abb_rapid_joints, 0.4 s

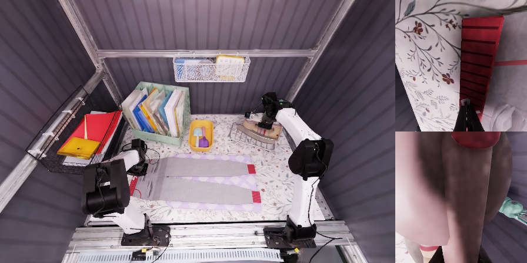R joints 5 129 123 -59 14 -66, 538 -301 151, 42 -21 -88, 82 -33 47, 24. L joints 12 97 52 -37 -23 16, 278 428 28, 2 40 -92, -3 -92 -40, 0. Camera -44 80 798, 63 1 -78, 1 -100 0
T_ROB_R: MoveAbsJ [4.8,128.5,122.6,-58.9,14.2,-65.8], vmax, fine, tool0;
T_ROB_R: g_MoveTo 24.0;
T_ROB_L: MoveAbsJ [12.0,97.3,52.0,-36.9,-23.0,15.7], vmax, fine, tool0;
T_ROB_L: g_MoveTo 0.0;

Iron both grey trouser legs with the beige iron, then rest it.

T_ROB_R: MoveAbsJ [5.0,129.0,123.9,-58.6,13.7,-66.6], vmax, fine, tool0;
T_ROB_R: g_MoveTo 0.0;
T_ROB_L: MoveAbsJ [11.7,97.5,50.3,-37.1,-21.9,14.9], vmax, fine, tool0;
